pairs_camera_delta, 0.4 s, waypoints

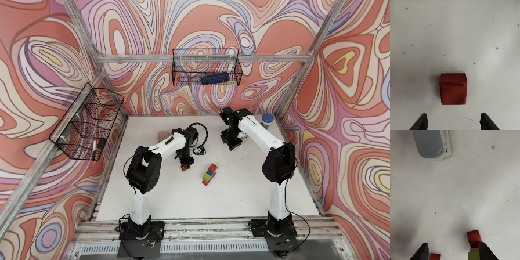R 182 86 883, -4 59 80, 50 71 -50, 52. L -56 185 907, -2 64 76, 41 70 -58, 53. Camera 876, 0 -64 -77

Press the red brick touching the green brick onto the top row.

R: position x=+0 y=+2 z=+2 rotation rx=-0.6 ry=+0.7 rz=+0.0 grip=-1 | L: position x=+1 y=+0 z=-1 rotation rx=-0.1 ry=-0.1 rz=+0.1 grip=-1
